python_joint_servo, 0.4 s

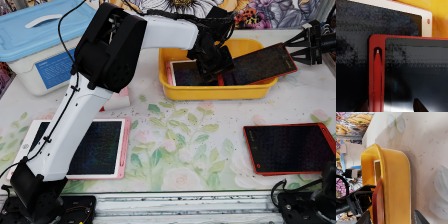R joints -25 140 114 -73 -65 -16, 467 -349 91, 32 85 -42, -4 -43 -90, 50. L joints -44 140 114 -28 7 -54, 418 -139 40, 33 -50 -80, 1 -85 53, 51. Camera -196 42 547, 67 0 -75, -1 -100 -1
right.servo_j([-0.441, 2.446, 1.987, -1.268, -1.134, -0.279])
right.gripper.move(0.050)
left.servo_j([-0.770, 2.445, 1.988, -0.482, 0.130, -0.938])
left.gripper.move(0.051)

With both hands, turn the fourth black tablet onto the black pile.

right.servo_j([-0.397, 2.417, 1.925, -1.153, -1.198, -0.191])
left.servo_j([-0.770, 2.448, 1.992, -0.477, 0.126, -0.938])
left.gripper.move(0.050)
